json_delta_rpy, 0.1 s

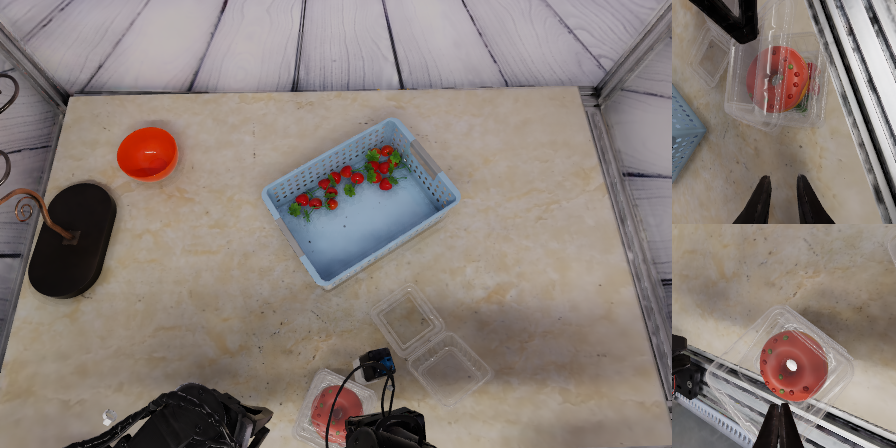R 117 -19 131, 27 45 -85, 21 -89 -40, 0. L 123 105 124, 18 -55 -81, -88 27 -38, 18. Camera 156 7 761, 37 -1 -93, -2 -100 0

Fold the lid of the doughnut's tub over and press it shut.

{"right": {"position": {"x": -1.9, "y": 0.5, "z": -2.6}, "rotation": {"roll": -0.2, "pitch": -0.1, "yaw": 0.2}}, "left": {"position": {"x": 5.6, "y": 3.6, "z": -0.1}, "rotation": {"roll": 0.1, "pitch": 0.6, "yaw": 0.4}, "grip": 0.21}}
